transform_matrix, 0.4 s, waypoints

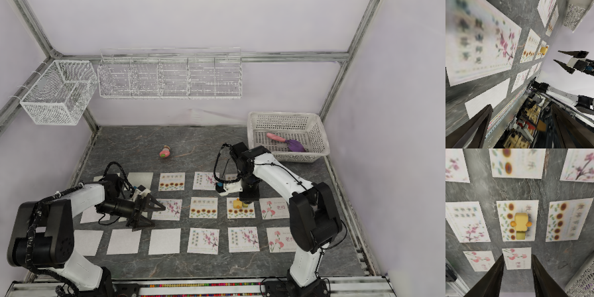R 299 -162 91, 0 -1 -100, 100 0 0, 40. L 232 168 82, -5 -86 -51, 28 -50 82, 91. Camera -109 -56 883, 63 -2 -78, -2 -100 1
right matrix: 0.005 1.000 -0.004 0.299 1.000 -0.005 -0.009 -0.162 -0.009 -0.004 -1.000 0.091; gripper: 0.040
left matrix: 0.960 0.276 -0.050 0.232 0.100 -0.504 -0.858 0.168 -0.262 0.818 -0.512 0.082; gripper: 0.091

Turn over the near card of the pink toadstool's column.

right matrix: 0.015 1.000 -0.006 0.299 1.000 -0.015 -0.008 -0.162 -0.008 -0.006 -1.000 0.092; gripper: 0.041
left matrix: 0.788 -0.616 -0.014 0.197 -0.340 -0.416 -0.843 0.179 0.514 0.669 -0.537 0.077; gripper: 0.092
